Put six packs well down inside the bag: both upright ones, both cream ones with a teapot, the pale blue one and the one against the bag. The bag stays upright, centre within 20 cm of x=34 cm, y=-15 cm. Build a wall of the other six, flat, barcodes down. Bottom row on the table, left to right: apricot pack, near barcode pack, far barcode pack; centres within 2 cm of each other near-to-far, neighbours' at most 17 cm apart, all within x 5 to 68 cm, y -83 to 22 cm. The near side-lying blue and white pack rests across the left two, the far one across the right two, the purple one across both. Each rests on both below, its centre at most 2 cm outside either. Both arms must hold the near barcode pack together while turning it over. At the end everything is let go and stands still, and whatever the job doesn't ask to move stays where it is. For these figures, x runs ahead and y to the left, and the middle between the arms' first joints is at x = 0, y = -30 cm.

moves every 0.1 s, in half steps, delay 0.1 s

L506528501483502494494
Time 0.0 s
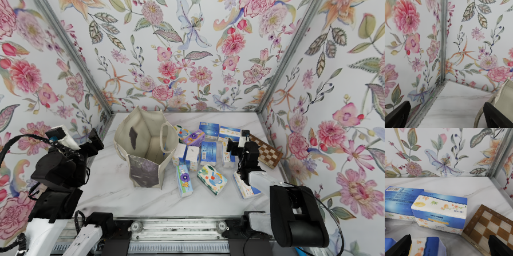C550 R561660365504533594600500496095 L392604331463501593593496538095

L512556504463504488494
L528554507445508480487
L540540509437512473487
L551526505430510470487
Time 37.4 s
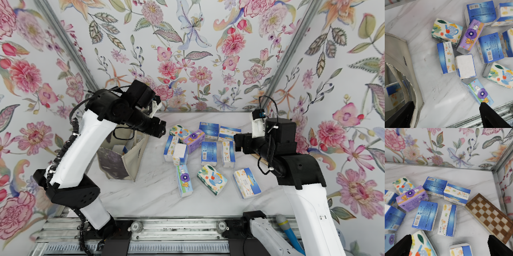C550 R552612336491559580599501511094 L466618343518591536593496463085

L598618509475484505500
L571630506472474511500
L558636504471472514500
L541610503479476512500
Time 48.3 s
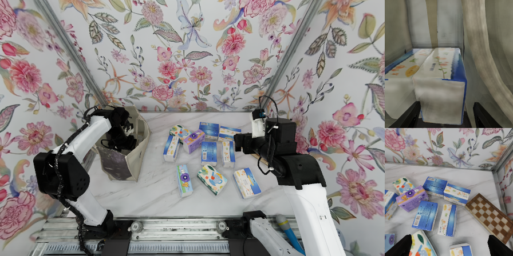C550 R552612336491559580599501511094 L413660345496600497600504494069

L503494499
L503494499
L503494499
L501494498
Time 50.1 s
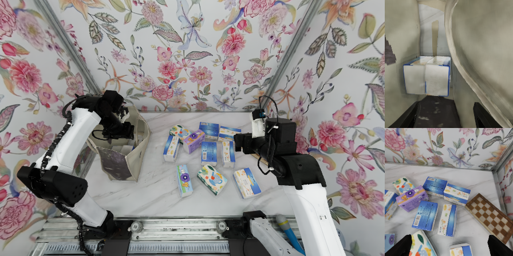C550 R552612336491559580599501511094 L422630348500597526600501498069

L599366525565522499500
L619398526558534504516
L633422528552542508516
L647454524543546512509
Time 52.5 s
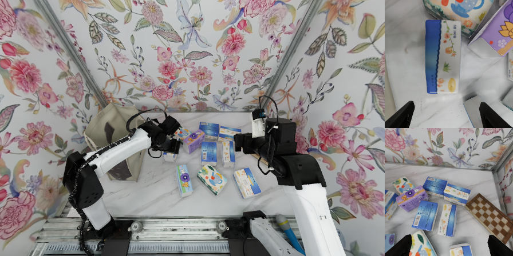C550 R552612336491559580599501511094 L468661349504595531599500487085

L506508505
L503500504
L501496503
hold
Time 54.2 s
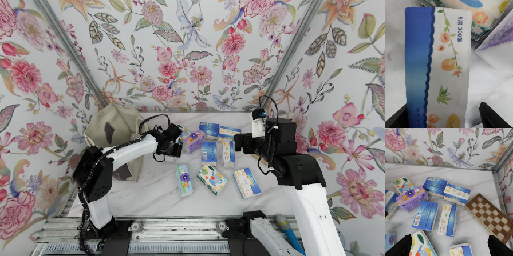C550 R552612336491559580599501511094 L468679353504595532599501487085

L499520506
L497514505
L493514501
L492514498
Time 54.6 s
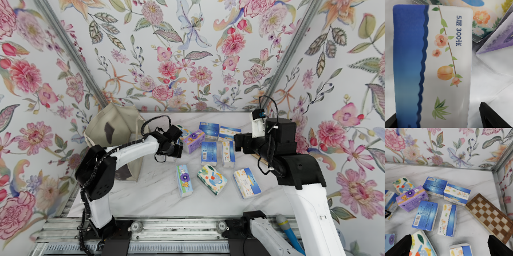C550 R552612336491559580599501511094 L469680354505594534599500487085

L492514498497502501494
L493514496497502501494
L493514496497502501487
L496512496496502500487
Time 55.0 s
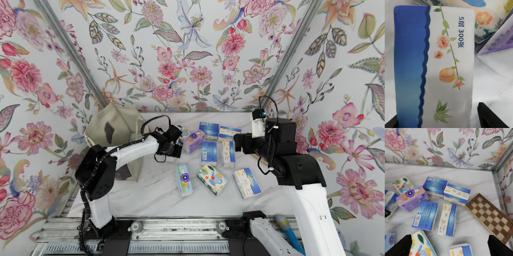C550 R552612336491559580599501511094 L468681354504594534599500486076

L499506497497502501487
L502502496498502499487
L502498496498500499487
L501498498498500499487
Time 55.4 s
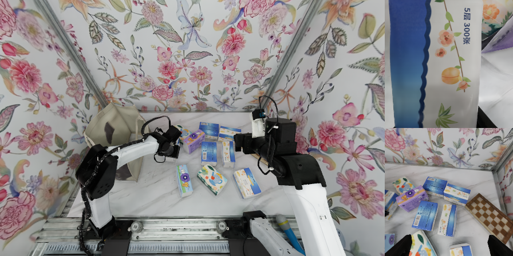C550 R552612336491559580599501511094 L468682354504594533599501486058

L501498498500500500487
L501498498500500500487
L501498498500500500487
L501498498500500500494
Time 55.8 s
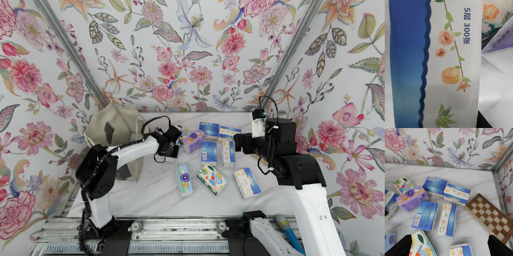C550 R552612336491559580599501511094 L468682354504594533599500486054

L501498498500500500494
L501498498500500500494
L501498498500500500504
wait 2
L494492490496500503500
L489484481494500504500
L486460479493500505500
L483436480496500504500
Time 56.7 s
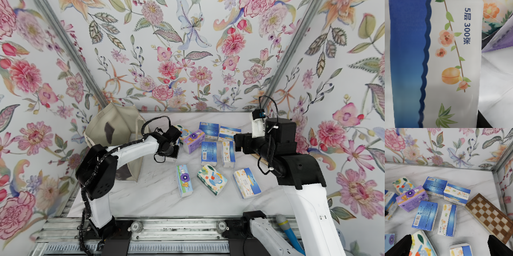C550 R552612336491559580599501511094 L467682354504595531599501486054

L485408486504502509500
L490388493515504510500
L511368501530510511500
L528358498541516516500
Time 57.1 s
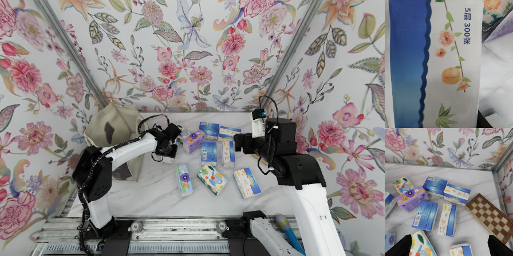C550 R552612336491559580599501511094 L466672351499595531599506484054

L540352491549520518500
L544346488553522520500
L541330485555520510500
L538312486557520502500
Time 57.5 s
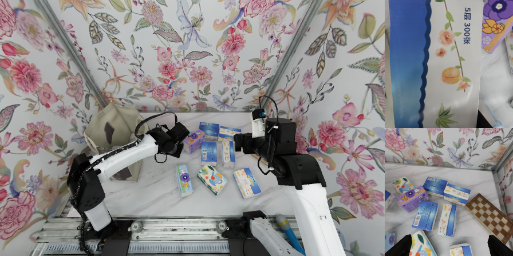C550 R552612336491559580599501511094 L476655346498588548594518472054

L520296492555516489500
L503286499553512479500
L466290510547504472500
L438298516544498470500
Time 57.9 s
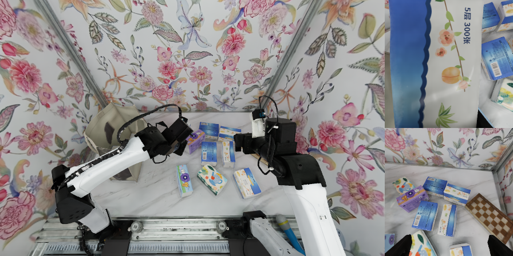C550 R552612336491559580599501511094 L480629343511575565593516466054

L408324519538490474500
L389344521534484477500
L371378516527478482500
L360398511522472487500
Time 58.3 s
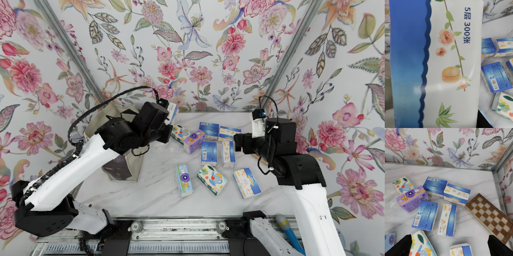C550 R552612336491559580599501511094 L464608347512564575596511476054

L352430511514466489500
L345458510511464492500
L349494512502466496500
L356524511495470502500
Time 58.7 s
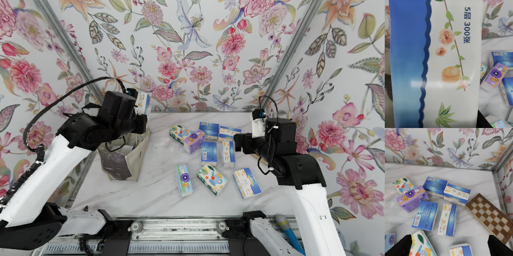C550 R552612336491559580599501511094 L438603349497563578600508497054

L377554513486482506500
L395574513479494510500
L417592523474504507500
L436598535472510506500
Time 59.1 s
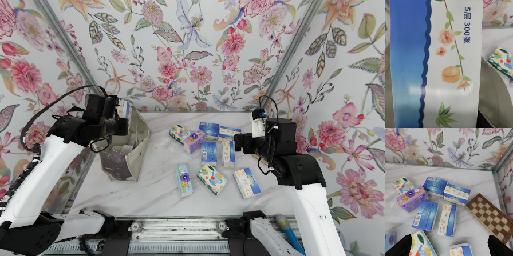C550 R552612336491559580599501511094 L416619350484575564599515507054

L454602556473512500500
L467612571472514497500
L477606573476512495500
L481594569483510494500
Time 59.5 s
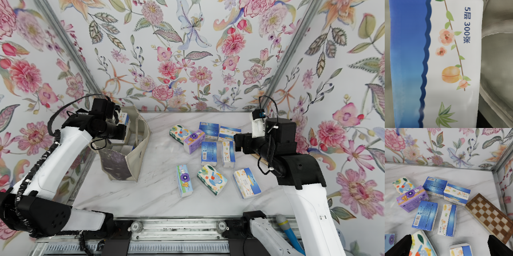C550 R552612336491559580599501511094 L408640356485588544599516501054

L485580562487508494500
L482576558490506493500
L480578553488504492500
L480580550488502492500
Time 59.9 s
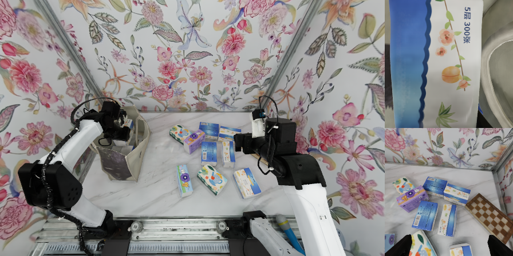C550 R552612336491559580599501511094 L405657362489594531599512498054

L481570551495500493500
L481558555501500494500
L486546547504500496500
L489542535506500496500
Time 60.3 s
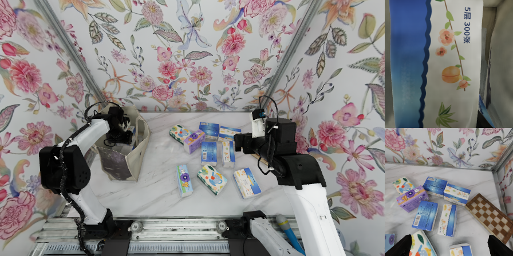C550 R552612336491559580599501511094 L402672365492597521600509498054

L494526526508502497500
L496518518507502499500
L497510514506502501500
L496506513
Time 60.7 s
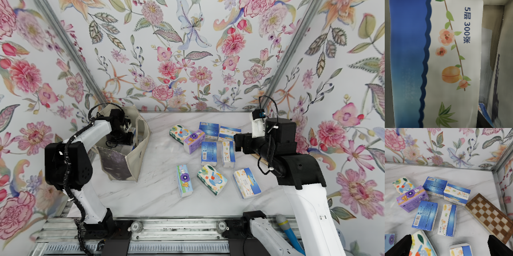C550 R552612336491559580599501511094 L402675367493597522600508497054

L496502513
L496500513
L496500513504500500516
L496500512504500500516
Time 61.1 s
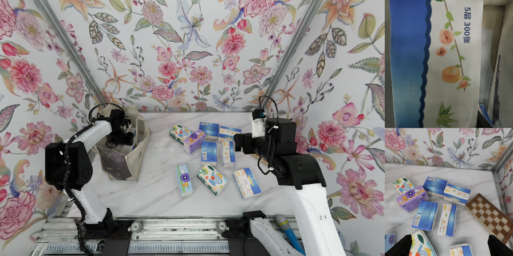C550 R552612336491559580599501511094 L402676367493597522600508497058

L497500510504500500511
L496502507
hold
L498504499
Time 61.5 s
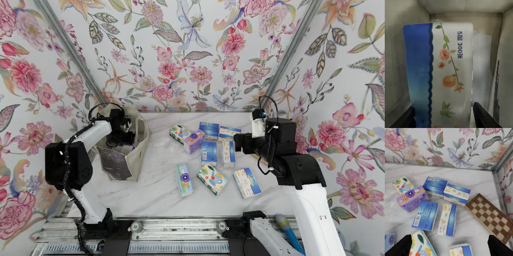C550 R552612336491559580599501511094 L401675369492597525600509497069

L499504497
L500502496
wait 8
L502492487496500500500
L503484477489500499500
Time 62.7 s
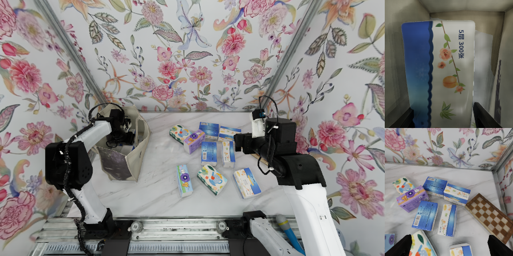C550 R552612336491559580599501511094 L401676368493597524600508497069

L502456474491494500500
L499426479496492500500
L509396473501484503500
L521380459504476504500
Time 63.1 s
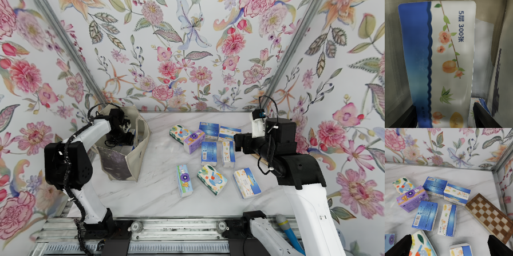C550 R552612336491559580599501511094 L401672365493598518600508498069

L537362434511470505500
L552350423516468508500
L564340429527470504500
L567334442536472504500
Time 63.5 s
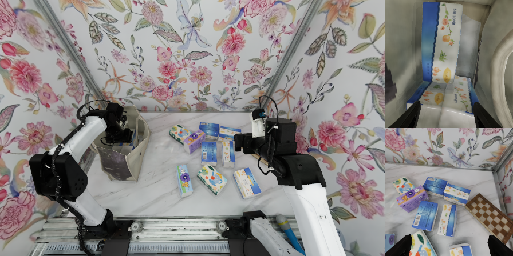C550 R552612336491559580599501511094 L409652355489597523599509510069

L572334462545476500500
L576336478548482497500
L587344483551486492500
L592352481550490489500
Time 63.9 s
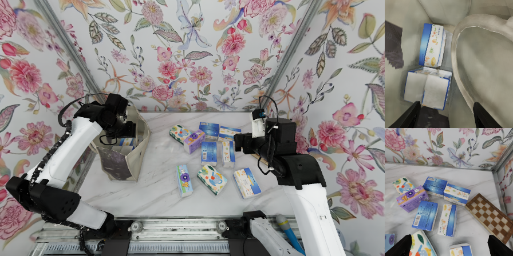C550 R552612336491559580599501511094 L424629352490590543599504515069

L606374461543494486500
L613390449539496484500
L620424430527496482507
L621448419519496480507
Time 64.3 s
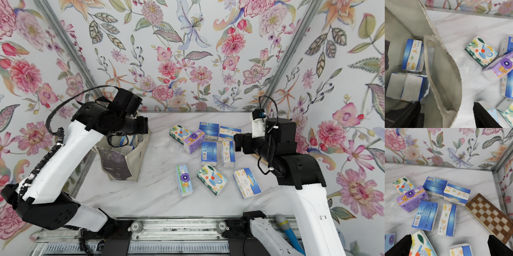C550 R552612336491559580599501511094 L447614345499581558600495509072

L613482411507492481500
L609512411499488484500
L598546415491480491500
L592568418487476496500
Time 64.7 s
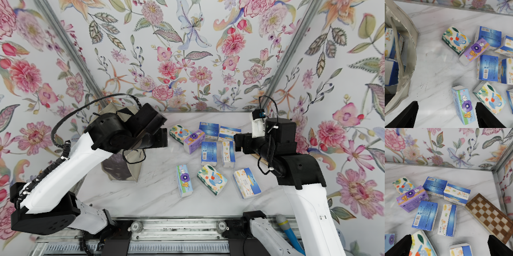C550 R552612336491559580599501511094 L468616329507582556599488505075

L579586418486470502500
L568598418488466505500
L562606417492462507500
L561610419496462507500
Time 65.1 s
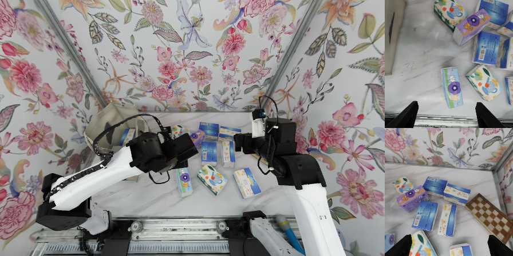C550 R552612336491559580599501511094 L483633314500588547599493514075

L556614423503470508500
L552618427507476508500
L531592455510482507500
L516566481509486504500
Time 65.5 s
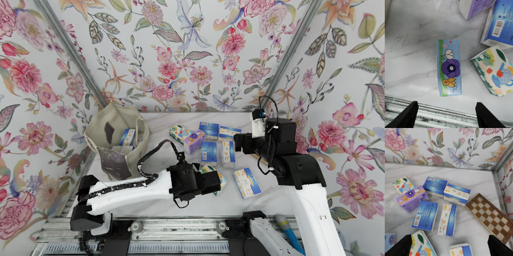C550 R552612336491559580599501511094 L492653300488589544597502522075

L504526502511488501500
L497504510510492498500
L497494510512494499500
L496494509510496503500
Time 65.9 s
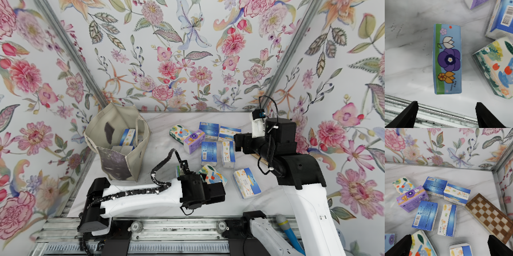C550 R552612336491559580599501511094 L493658299488589544597501526075

L494492508510496503500
L494494508508498502500
L493494505507498504500
L494496504
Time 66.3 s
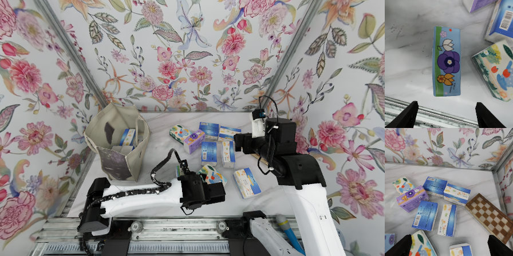C550 R552612336491559580599501511094 L493657300487588546596499527075

L494498499
L496498500
hold
hold
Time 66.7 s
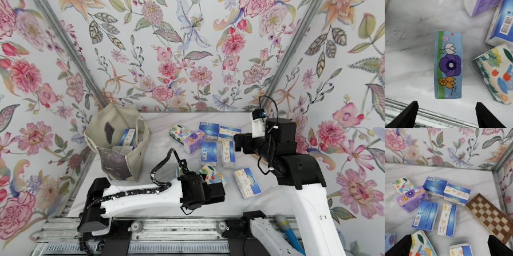C550 R552612336491559580599501511094 L492657301486587548596500528075

hold
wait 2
L504498497
L504498497
hold
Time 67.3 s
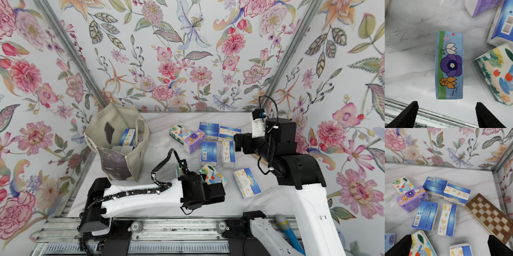C550 R552612336491559580599501511094 L492657301485587548596501528075

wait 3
L513514504499500493500
L525526512502500487500
L516558521501500489500
L500588527500498496500
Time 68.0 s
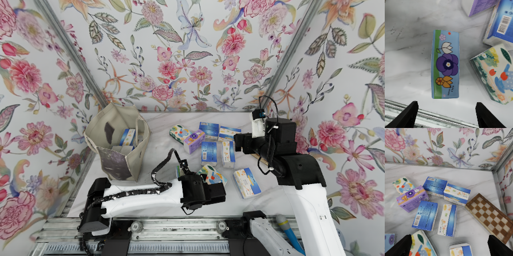C550 R552612336491559580599501511094 L494659301488587548596497528075

L487594527499498502500
L488582530500498500500
L495558524
L498540517499502497500
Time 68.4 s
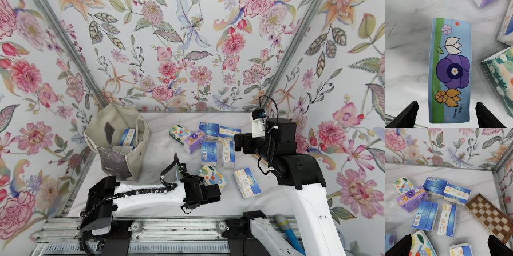C550 R552612336491559580599501511094 L490672304484587547595501530075

L502522514
L502514510
L496512507
L493512505
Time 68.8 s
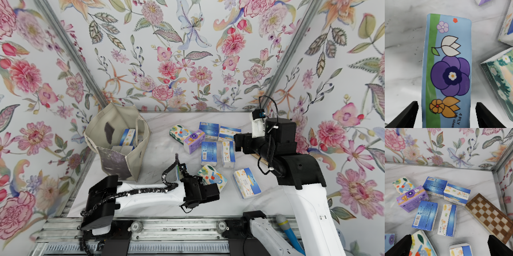C550 R552612336491559580599501511094 L491674305487587548596498529075

L493512505498500504494
L493512505498500504494
L493510505499500502487
L496506504499500502487
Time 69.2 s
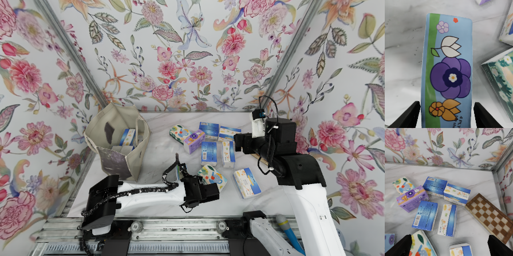C550 R552612336491559580599501511094 L490675305486587548596500529066

L497502501500500500487
L503498499501500498487
L503498499500500500487
L503498499500500500487
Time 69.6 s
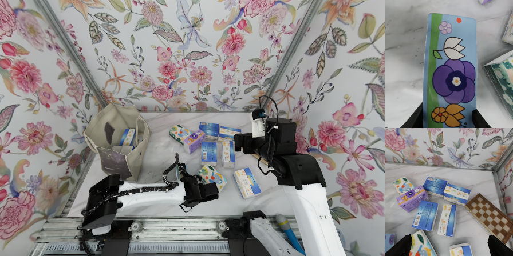C550 R552612336491559580599501511094 L490675306485587547596500529047

L503498499500500500487
L503498499500500500487
L503498499500500500487
L503498499500500500494
